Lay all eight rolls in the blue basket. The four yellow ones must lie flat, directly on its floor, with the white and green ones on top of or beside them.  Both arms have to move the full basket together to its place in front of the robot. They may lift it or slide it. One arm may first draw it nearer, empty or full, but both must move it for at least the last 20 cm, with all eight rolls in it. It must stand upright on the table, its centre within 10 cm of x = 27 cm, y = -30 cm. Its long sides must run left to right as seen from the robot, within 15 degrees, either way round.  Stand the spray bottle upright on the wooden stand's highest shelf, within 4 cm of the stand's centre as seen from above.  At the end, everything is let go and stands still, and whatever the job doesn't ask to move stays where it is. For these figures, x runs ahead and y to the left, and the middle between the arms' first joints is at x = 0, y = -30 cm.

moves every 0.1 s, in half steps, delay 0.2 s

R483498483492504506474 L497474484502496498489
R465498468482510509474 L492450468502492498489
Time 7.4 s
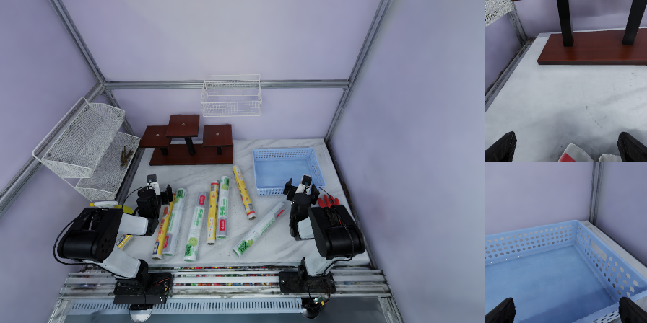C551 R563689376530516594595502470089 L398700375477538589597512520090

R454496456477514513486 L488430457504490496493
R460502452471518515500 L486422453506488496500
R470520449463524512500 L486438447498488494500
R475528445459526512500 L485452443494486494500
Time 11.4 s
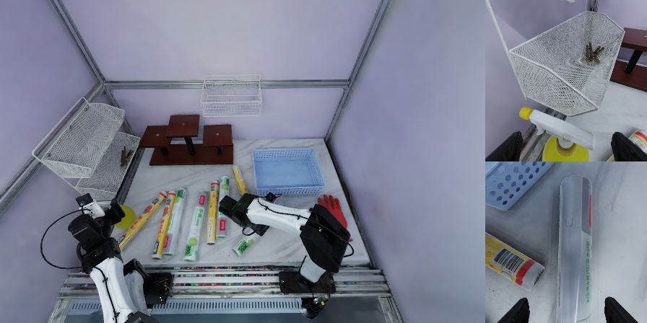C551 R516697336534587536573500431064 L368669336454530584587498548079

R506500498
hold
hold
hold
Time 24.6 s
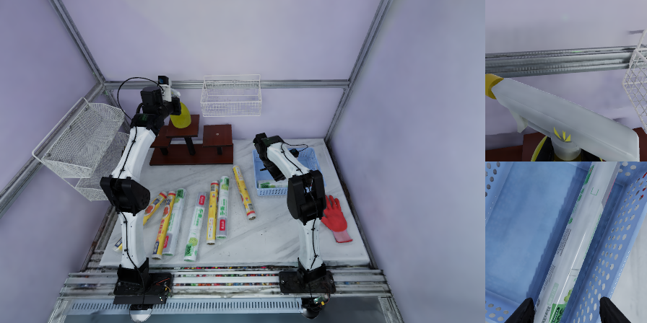C551 R540689387540590519547498412056 L424626441511529595599498489020

R448478502504442490500
R448478502504440490500
R446480503504440490500
R446482503504440490500
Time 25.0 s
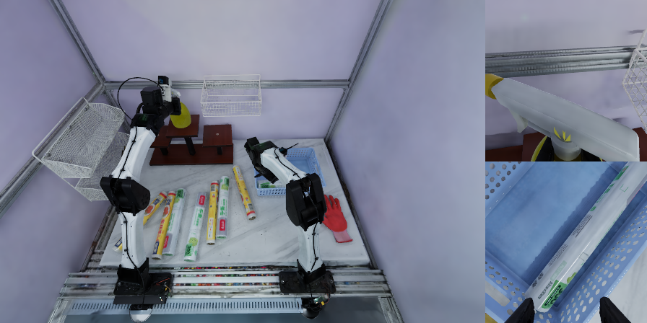C551 R531689385537588529570494429056 L424627441511529595599498489020

R446482503504442490500
R444486503504442490500
R444486505504440492500
R444492503504440492500
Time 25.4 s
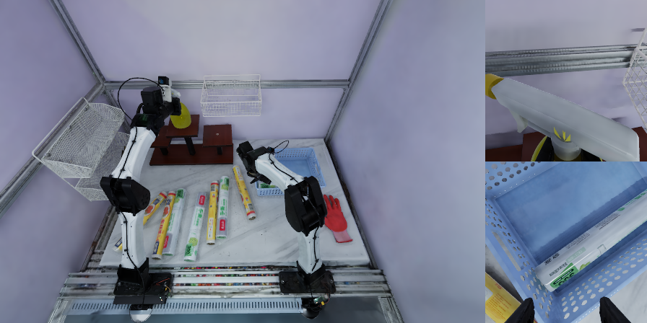C551 R522689384532587538587488452056 L424627441511530595599498489020

R442492503504440494500
R434498503502440494500
R428502503502438496500
R430506501502442498500
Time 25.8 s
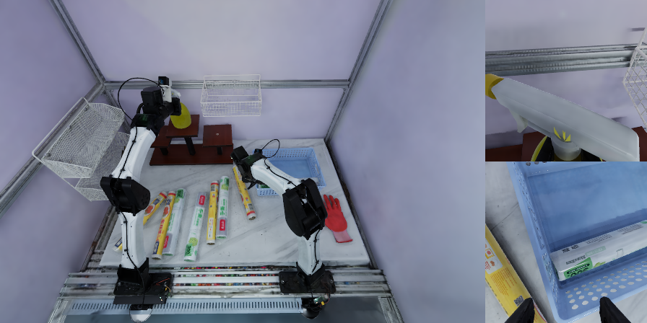C551 R514691382527586544596481479056 L424627441511530595599498489020

R436510501502448498500
R444506503502454500500
R458498506504468504500
R464500506504472506500
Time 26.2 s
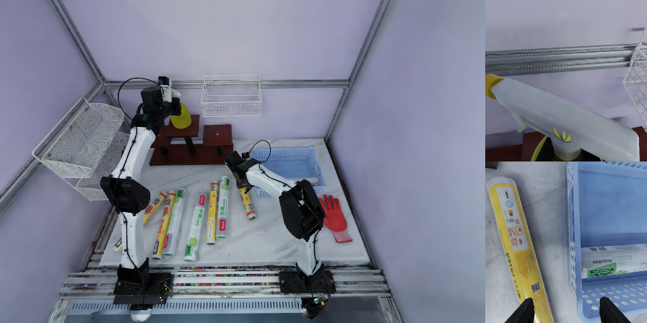C551 R505694380519585549597476504056 L424627441511530595599498489020

R468502504502476506500
R466502502502476506500
R464500502502478506500
R466502500502478504500
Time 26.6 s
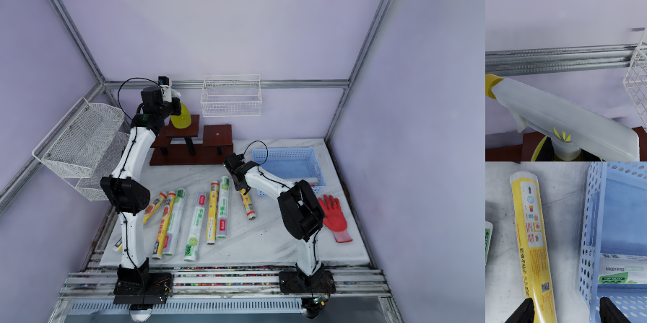C551 R502696380514585550595475516056 L424627441511530595599498489020

R468504500502478504500
R470508501500480504500
R476506503500484506500
R480502505502488506500
